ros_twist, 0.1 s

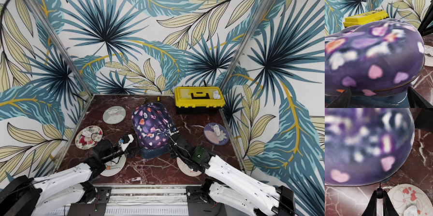R 217 -134 155, 59 22 -78, 35 -94 0, 9. L 239 68 139, 54 -81 -22, -84 -53 -9, 81. Camera -38 -61 799, 62 -2 -78, -1 -100 1

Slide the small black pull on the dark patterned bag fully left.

right_twist: {linear: {x: -0.025, y: 0.077, z: 0.001}, angular: {x: -0.07, y: 0.01, z: -0.08}}
right_gripper: {position: 0.000}
left_twist: {linear: {x: 0.000, y: 0.000, z: 0.000}, angular: {x: 0.00, y: 0.00, z: 0.00}}
left_gripper: {position: 0.080}
